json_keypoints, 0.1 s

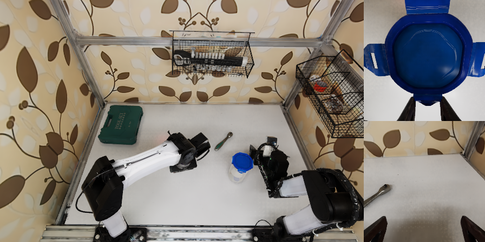R 363 -305 93, 94 -7 -34, -8 -100 -1, 95. L 247 75 143, 32 8 -94, 23 -97 0, 33. Camera -134 67 885, 64 1 -77, 1 -100 0
{"right": {"points": [250.2, -296.0, 133.4, 367.6, -247.6, 93.9, 358.2, -361.9, 92.2]}, "left": {"points": [208.8, 66.0, 256.6, 253.3, 49.4, 143.2, 241.0, 101.1, 143.3]}}

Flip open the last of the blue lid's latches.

{"right": {"points": [250.2, -296.0, 133.5, 367.7, -247.5, 94.1, 358.2, -361.9, 92.4]}, "left": {"points": [227.4, 70.0, 263.2, 240.3, 55.6, 142.6, 226.6, 99.2, 144.6]}}
